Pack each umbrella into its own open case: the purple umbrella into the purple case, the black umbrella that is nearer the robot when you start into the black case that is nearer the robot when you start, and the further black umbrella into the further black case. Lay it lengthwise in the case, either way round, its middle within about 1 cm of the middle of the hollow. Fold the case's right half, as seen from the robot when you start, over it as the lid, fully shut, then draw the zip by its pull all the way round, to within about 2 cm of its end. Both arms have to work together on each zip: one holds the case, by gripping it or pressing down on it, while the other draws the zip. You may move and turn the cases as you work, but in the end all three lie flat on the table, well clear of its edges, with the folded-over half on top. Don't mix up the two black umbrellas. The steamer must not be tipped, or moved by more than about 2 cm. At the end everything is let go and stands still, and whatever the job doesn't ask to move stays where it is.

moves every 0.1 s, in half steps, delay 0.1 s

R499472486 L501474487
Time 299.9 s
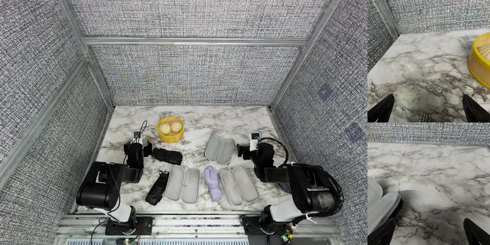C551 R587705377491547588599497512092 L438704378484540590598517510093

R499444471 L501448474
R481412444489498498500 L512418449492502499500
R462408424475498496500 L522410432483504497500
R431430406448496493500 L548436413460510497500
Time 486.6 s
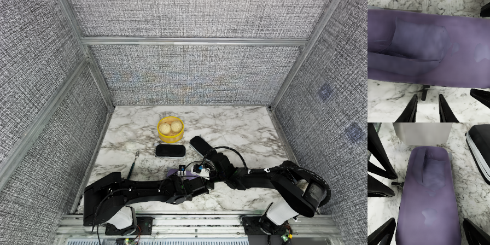C551 R512713329423563509509497600091 L498716313506594533599497489028

L488526491492500506500
L487524489492500506500
L487524489492500506500
L486522491494500505500
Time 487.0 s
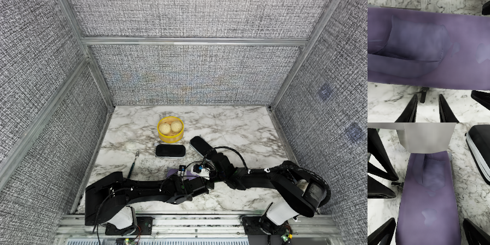C551 R512713329423563509509497600091 L498717313506595532599498489028

L488514494
L495506496
hold
hold
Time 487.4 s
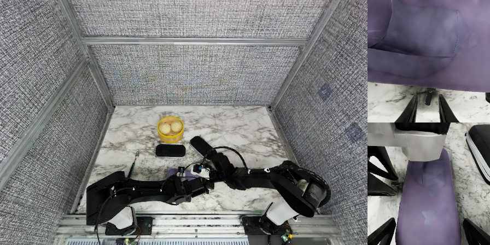C551 R512713329423563509509497600091 L497719312504596529599499489028

hold
hold
R500500500499500498469 L500500500501500502471
R500500500499500498469 L500500500501500502471
R500500500499500498481 L500500500501500502489
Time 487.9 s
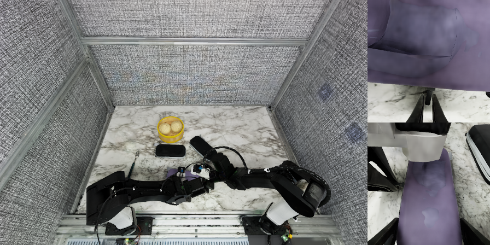C551 R512713329423563509509497600080 L497720312504596529599499489008

R500498500500500500481
R500500500500500500481
hold
R502502499 L489500505501510502496
R503506498 L477500509501520502496
R503506498 L462500508500534500496
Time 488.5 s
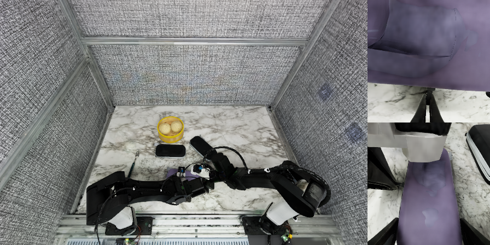C551 R512713329423563509509497600080 L497720312505596529599499487004

R503506498 L447500512500542500496
R505506496 L439500512500546500496
R505508494 L438500511501550502496
R505508494 L446500507502554503496
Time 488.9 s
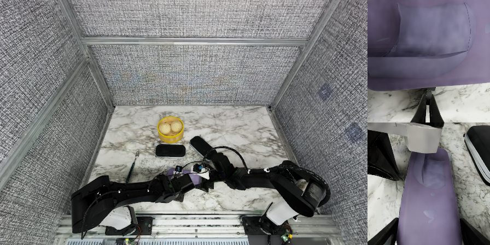C551 R511713329423563510510497599080 L489720313512595527595497468004

R505506494 L455500506502558503496
R505506494 L464500504501562504496
R504506492 L468500504500564503496
R504506492 L470500507501564502496
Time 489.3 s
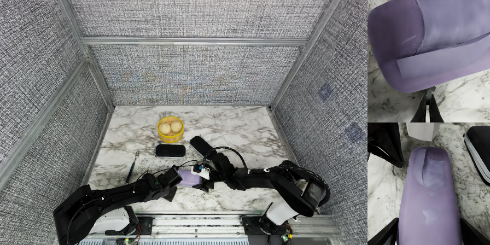C551 R511713329422562510510497599080 L481720315518596523585497447004

R504506492 L470500507501566502496
R504506495 L475500511503566500496
R502506493 L479500513502568499496
R502506493 L485500516503568498496
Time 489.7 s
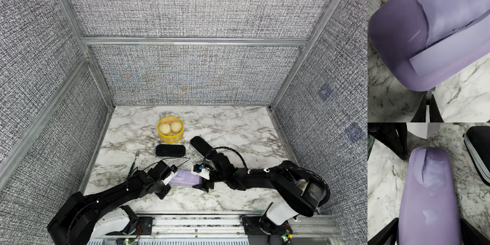C551 R512713330422562510510497599080 L475720317522596517568497426004

R502504493 L487500517503568498496
R504504495 L494498519500568497496
R502504496 L498498521500568497496
R502504496 L501498522502568496496
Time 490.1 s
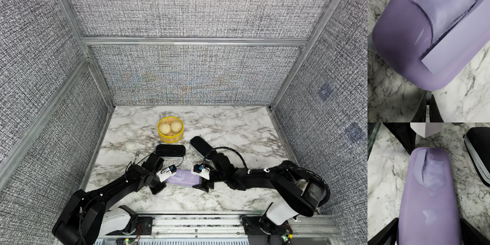C551 R512713330422562510510496599080 L471720322526596510545497411004

R502504496 L505498521501568494496
R502504496 L511498522501568494496
R502504496 L514498522500568493496
R502504496 L516498518498568491496
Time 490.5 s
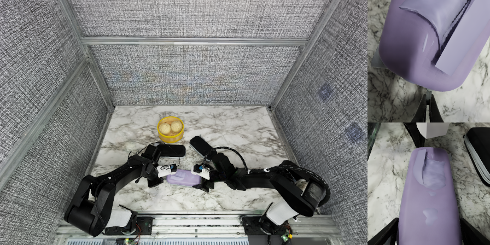C551 R512713330422562510510496599080 L468720329526597501514497401004

R502504496 L516498518498566491496
R502504496 L517498517497566492496
R502504496 L517498517496564495496
R502504496 L519500519498562497496
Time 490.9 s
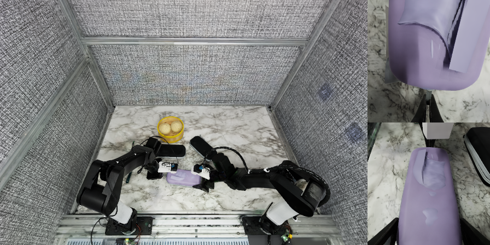C551 R512713330422562510510496599080 L468720334525597494488497401004

R502504496 L519500519498562497496
R500502497 L523500518498560497496
R500502497 L526500518499560498496
R500502497 L530500518500562500496
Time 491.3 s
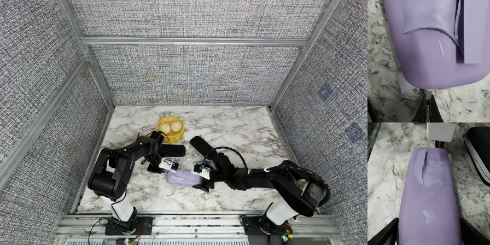C551 R512713330422562510510496599080 L470720342521597487459497409004

R500502497 L532500514500560500496
R500502497 L527500503497546500496
R500502497 L525502497497540500496
R500502497 L522502493497536500496
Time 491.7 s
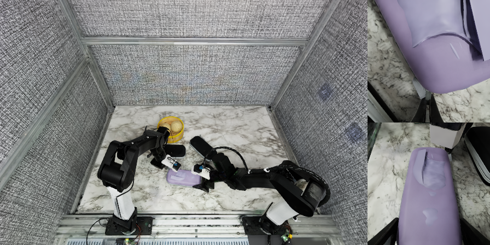C551 R512713329422562510510496599080 L473720347515598485439498421004

L525502494496534501496
L522502493494530499497
L520502490494522499497
L519502489496518501497
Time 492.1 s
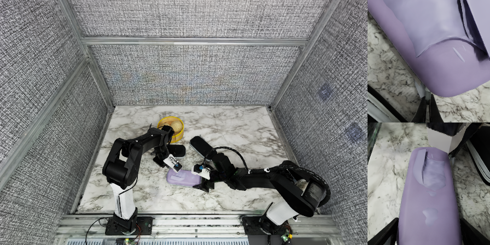C551 R512713329422562510510497599080 L476720348513598484429498430004

L522502489496514501497
L522502489496512501497
L518502487494508499497
L512504486493504498497
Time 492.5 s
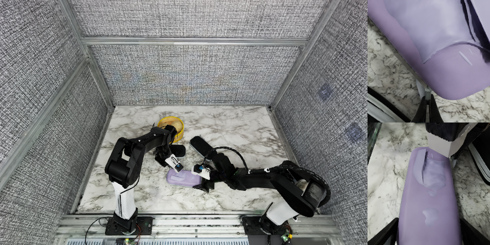C551 R512713329422562509510497599080 L477720349510598485425497434003

L511504485493504498497
L511502485493504498497
L511502485493504498497
L511504485493504498497
L511502485493502498497
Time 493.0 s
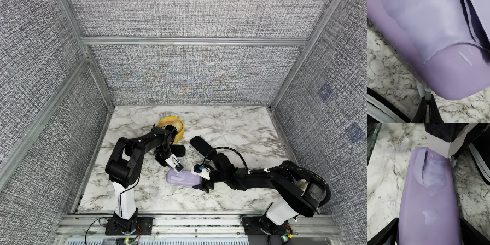C551 R512713329422562509510497599080 L477720349509598485425497434003

L511502487495502496497
L511502487495500496497
L509502488495500496497
L509502488495500496497
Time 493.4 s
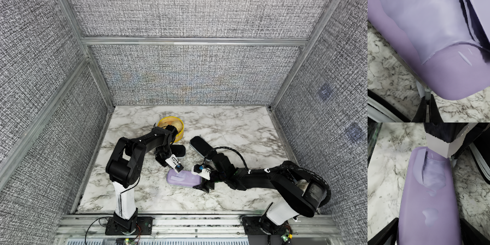C551 R512713329422562509510498600080 L478720349509598484424496435003

L509502488495500496497
L509502488495500496497
L509502488495500496497
L509502488495500496497
L509502488494500495497
L509502488494500495497
L509502488494500495497
R500500503 L505502494494500495497
R501500502 L502502499494500495497
L502502499495500496514
L502502499496498495512
L502500499496496495509
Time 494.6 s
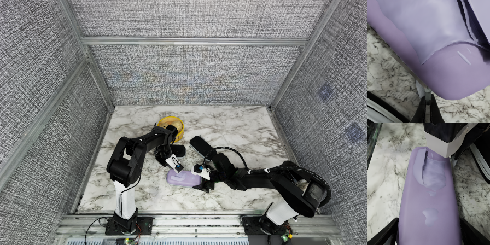C551 R512713329422562509509498600080 L478720349508598482423495437010

R502500503 L500492503501496494500
R502500506 L498490504502496496500
R502500506 L496490505502496496500
R502500506502502499514 L491462512502496496500
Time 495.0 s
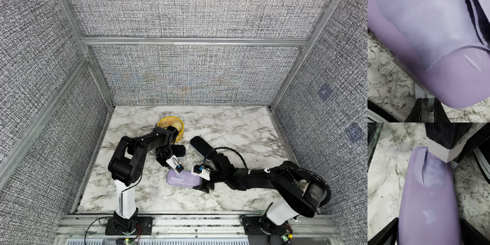C551 R512713328422562508509498600080 L478721348509598481423494437015

R502500506502502499512 L487432517
R502500506502502499511 L489428515
R488480521509502508500 L481416519506492498500
R476464532515502514500 L471412514504486499500
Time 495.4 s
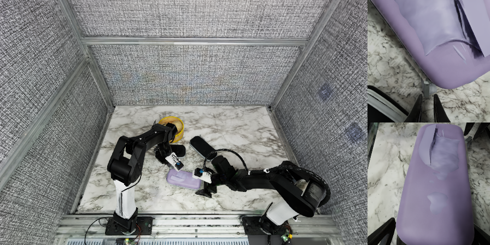C551 R515718324427568503508504600091 L478716349510597480423495436015

R476428532515502514500 L459408515503476500500
R477396529515502514500 L453404520506470501500
R493368525514502512500 L452406515504466502540
R512362516510502510500 L451408511502466503540
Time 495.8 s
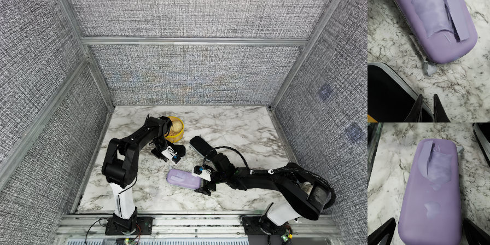C551 R513708327424564507508499600091 L473704352514597482431496427032

R532392504 L457418509502468503540
R542418496 L462428506502472503539
R530454490495498496500 L474448502502480503530
R515472489 L483462500504488502512
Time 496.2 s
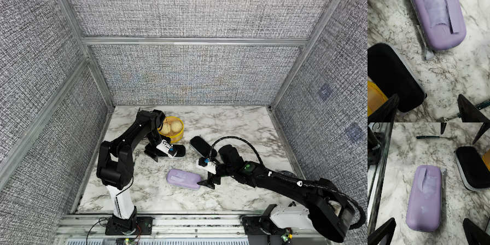C551 R517694329423563510511496599091 L468696353515597483440495420085

R502482493 L488472501506492501500
R498480497 L489474505507494500500
R494474502503498508500 L490474507508494501500
R492472506504498509500 L490474507508494501500
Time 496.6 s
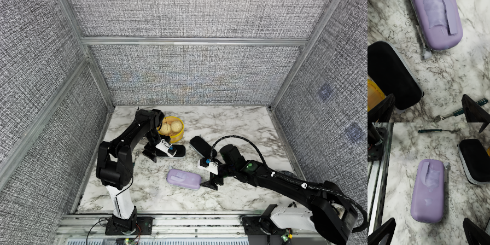C551 R519695327426566508510500600091 L468695352515597482442494419091

R492472506504498509500 L490478507508496501500
R493476508506498508500 L493484508506498501500
R496484505504500505500 L494494505
R497492502 L495502504
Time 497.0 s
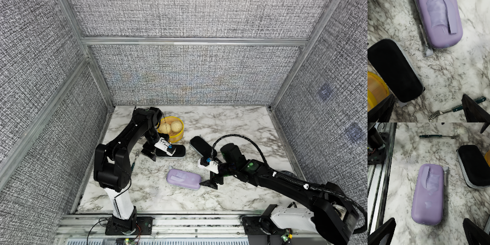C551 R518692327423564508509499600091 L467692353516598486444497417091

R498496504 L497506502
L498506501
L498506501
L498506501
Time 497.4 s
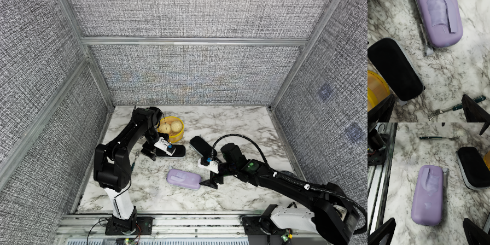C551 R518692327423563508509498600091 L467692353516598486444497417091

L498504501
L500504500
L500504500
L500504500
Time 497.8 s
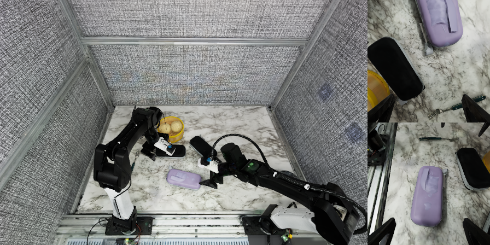C551 R518691327423563508509498600091 L466692353515598486444497417091

L500504500
L500504500
L500504500
L500504500
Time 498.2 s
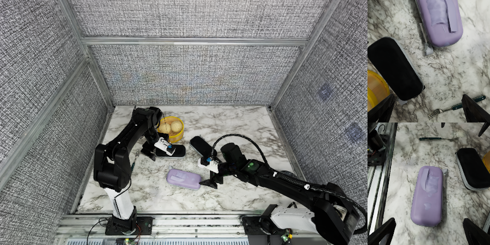C551 R518691327423563508509498600091 L466692353515598486444497417091

L500504500
hold
hold
hold
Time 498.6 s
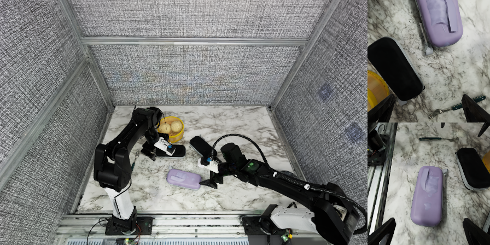C551 R518691327423563508509498600091 L466692353515598485444496417091

hold
hold
hold
